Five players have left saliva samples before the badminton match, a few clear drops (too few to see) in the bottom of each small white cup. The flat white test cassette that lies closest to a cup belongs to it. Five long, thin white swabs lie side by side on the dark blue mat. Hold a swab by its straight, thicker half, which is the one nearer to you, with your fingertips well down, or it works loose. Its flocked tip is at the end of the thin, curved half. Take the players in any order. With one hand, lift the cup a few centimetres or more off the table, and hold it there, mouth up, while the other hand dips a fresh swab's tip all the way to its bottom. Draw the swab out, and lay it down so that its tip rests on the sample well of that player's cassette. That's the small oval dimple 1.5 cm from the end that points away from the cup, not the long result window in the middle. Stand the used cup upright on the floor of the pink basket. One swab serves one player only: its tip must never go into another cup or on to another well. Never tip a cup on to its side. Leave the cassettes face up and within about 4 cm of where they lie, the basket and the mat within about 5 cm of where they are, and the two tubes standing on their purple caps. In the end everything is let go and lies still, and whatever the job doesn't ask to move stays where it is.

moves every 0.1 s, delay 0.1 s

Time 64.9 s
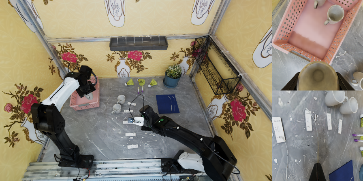C551 R505694344465582545515458589001 L407674392474591531574499567062

R503535503469527528500 L415520525506434528500
R502527505482517518500 L419521523507440530500
R497514501491507511500 L435521518504456525500
R495506500496502507500 L451520514502470520500
R494498500499500506500 L470513500497484514500
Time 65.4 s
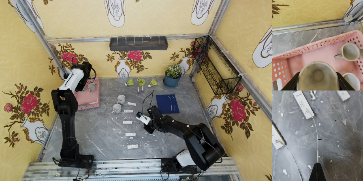C551 R510711343459587526549497587001 L381683410440579511511495599062

R496496501500500505500 L481506493495491511500
R496495501499500504500 L487502486492495509500
R496494501499499504500 L488501486492497508500
R497494501500499504500 L488504486491498508500
R496494501500499504500 L488507486490498508500
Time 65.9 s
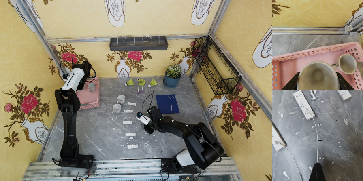C551 R509712343458587526550498586001 L378684413437577509503491600062

R497494502500499503500 L488507486490498508500
R497495502 L490507487490498507500
R498495502 L492506489492499505500
R498495502 L494501492495499503500
R499496503 L496496496
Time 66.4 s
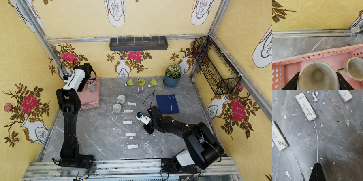C551 R509712343456586525550501587001 L376686410432573502502499600062

R499496503 L498496498
R499496503 L500497500
R500498501 L502497501
L502498502
L502498502
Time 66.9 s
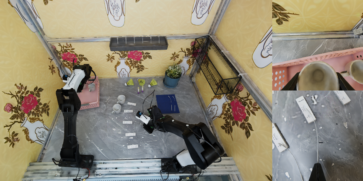C551 R508711343455586526550500587001 L375686409431572500501501600062

L502498502
L502498501
L501499501
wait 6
R499501502501499501500 L501499499499500500500
R498501504503497502500 L500499498497500500500
R498505505503498502500 L498499495493500501500
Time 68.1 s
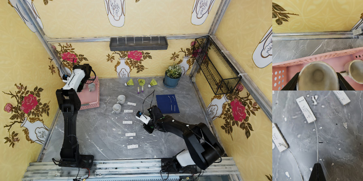C551 R508710344455586526549500587001 L375685410431572501501500600062

R499510505502499502500 L496502490487501501500
R499514501 L495509501493500501500
R499518499 L494513512500500501500
R499516497498499501500 L494519528509500500500
R499514497 L495523541517500500500
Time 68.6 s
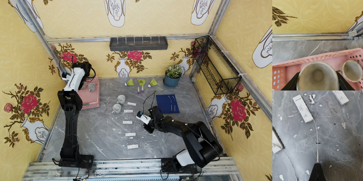C551 R509713345455585528549498587001 L375682412431572503501497600062

R499510498 L496540528508500500500
R499508498498499500500 L497556509496501501500
R498507498 L497559496490501501500
R498506498 L497551493490501501500
R498505498 L497536497494501501500
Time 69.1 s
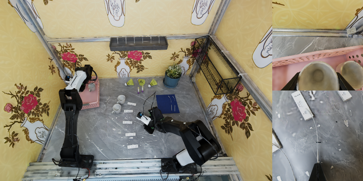C551 R509715344455585527549499587001 L374695417431572505500493600062

R498505498 L497527498495501501500
R498504499 L497522497495501501500
R498502500 L497519496494501501500
R498500501 L497517496494501501500
R498499501 L497516496494501501500
